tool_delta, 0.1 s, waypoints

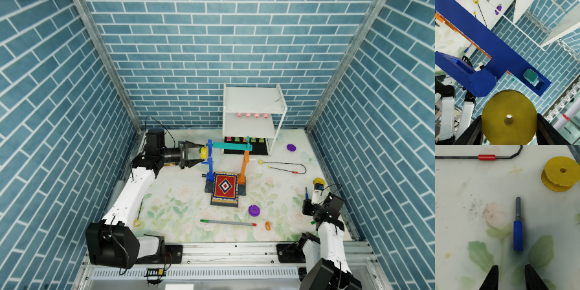R 446 850 333, 12 75 65, 98 1 -19, 30. L -63 580 430, 94 23 26, 0 -75 66, 55. Camera 892, 0 78 63, 100 0 0

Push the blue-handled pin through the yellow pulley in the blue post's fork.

R510508497497500502501 L503501498496495501459
